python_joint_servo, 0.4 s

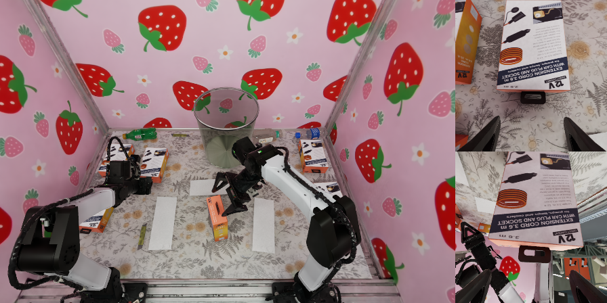R joints 30 97 84 -67 -43 101, 235 -36 204, -23 66 -72, -93 -38 -5, 89. L joints -1 91 45 -4 2 2, 389 291 73, 64 -5 -77, -7 -100 0, 72. Camera -116 -57 885, 63 0 -77, -1 -100 0
right.servo_j([0.521, 1.696, 1.473, -1.174, -0.751, 1.764])
right.gripper.move(0.089)
left.servo_j([-0.021, 1.581, 0.777, -0.070, 0.033, 0.043])
left.gripper.move(0.072)

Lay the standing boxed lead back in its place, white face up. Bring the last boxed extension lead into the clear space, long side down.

right.servo_j([0.491, 1.611, 1.357, -1.057, -0.834, 1.923])
right.gripper.move(0.088)
